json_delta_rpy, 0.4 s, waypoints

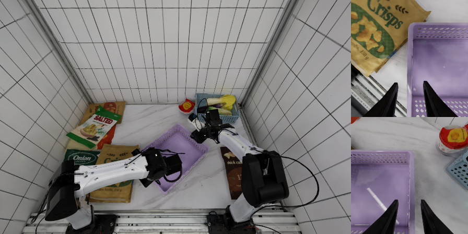R 403 -171 115, 45 43 -78, 68 -73 -1, 46. L 184 63 122, 30 29 -91, 69 -72 -1, 45. Camera -54 -65 801, 65 0 -76, 0 -100 0

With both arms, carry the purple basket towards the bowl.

{"right": {"position": {"x": 1.3, "y": 1.4, "z": -44.9}, "rotation": {"roll": 0.0, "pitch": -0.2, "yaw": 2.4}, "grip": 0.49}, "left": {"position": {"x": -2.1, "y": -7.4, "z": -44.6}, "rotation": {"roll": 0.1, "pitch": -0.3, "yaw": 1.9}, "grip": 0.49}}
